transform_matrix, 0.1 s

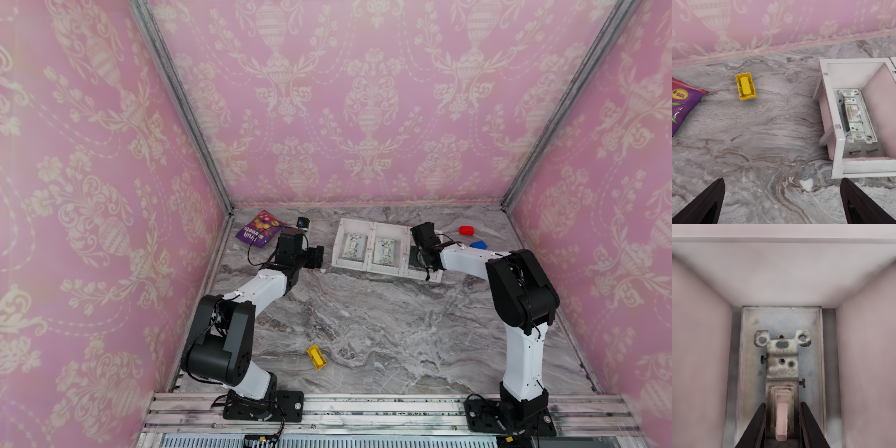R 463 -157 34, 55 -8 -83, -14 -99 0, 22. L 418 228 140, 80 -14 -59, -18 -98 0, 80. Camera -134 88 897, 65 5 -76, 5 -100 -3
right matrix: 0.820 -0.142 0.555 0.463 -0.116 -0.990 -0.083 -0.157 0.561 0.003 -0.828 0.034; gripper: 0.022
left matrix: 0.577 -0.175 0.797 0.418 -0.103 -0.984 -0.142 0.228 0.810 0.000 -0.586 0.140; gripper: 0.080

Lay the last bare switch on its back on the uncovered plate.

right matrix: 0.823 -0.150 0.549 0.467 -0.122 -0.989 -0.087 -0.160 0.555 0.004 -0.832 0.031; gripper: 0.000
left matrix: 0.579 -0.174 0.797 0.418 -0.102 -0.985 -0.140 0.228 0.809 0.000 -0.588 0.140
